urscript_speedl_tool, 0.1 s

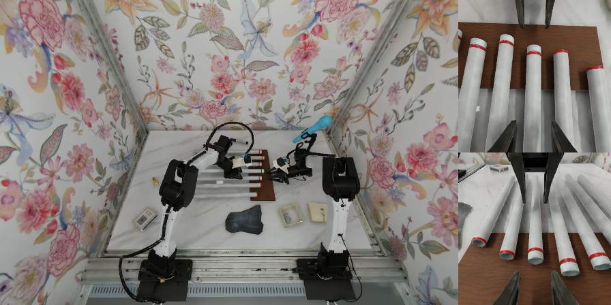R 202 844 541, -94 35 0, 0 1 100, 32. L 56 830 540, 63 78 -1, 1 -2 -100, 36. Camera 887, 0 77 63, 100 0 0

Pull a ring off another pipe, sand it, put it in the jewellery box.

speedl(in_tool([-0.019, -0.004, 0.034, 0.00, 0.00, 0.00]), a=5) # right
rq_move(166) # right
speedl(in_tool([-0.032, -0.006, 0.039, 0.00, 0.00, 0.00]), a=5) # left
rq_move(156) # left
